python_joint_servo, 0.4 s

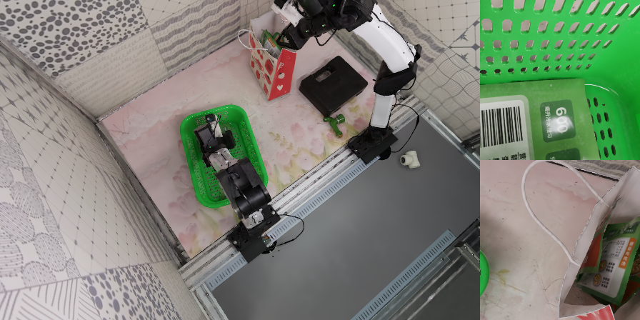R joints 31 111 142 -81 7 11, 399 -88 361, 60 22 -77, 31 -95 -3, 30. L joints -6 96 43 -2 27 7, 359 187 35, 44 -53 -73, -44 -83 33, 55. Camera -15 389 1033, 24 -19 -95, -59 -81 1
right.servo_j([0.540, 1.930, 2.472, -1.409, 0.127, 0.191])
right.gripper.move(0.030)
left.servo_j([-0.105, 1.678, 0.744, -0.028, 0.475, 0.120])
left.gripper.move(0.055)

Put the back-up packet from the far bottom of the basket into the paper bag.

left.servo_j([-0.132, 1.581, 0.626, -0.042, 0.447, 0.091])
left.gripper.move(0.056)
